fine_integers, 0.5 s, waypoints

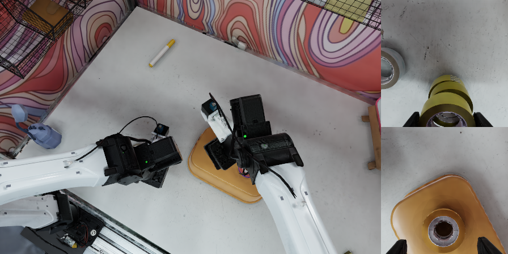R 346 18 134, 18 39 -90, 90 -45 -1, 66. L 217 155 59, 19 3 -98, 11 -99 -1, 47. Camera 142 -12 742, 32 18 -93, 47 -88 -1
34574,1792,13434,-24272,-15008,-5385,6583,21719,15491,5889,-31034,-1779,-2983,4749

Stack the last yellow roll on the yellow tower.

34615,1815,13454,-24278,-15004,-5401,6684,21778,15178,5730,-31117,-1686,-3108,3698
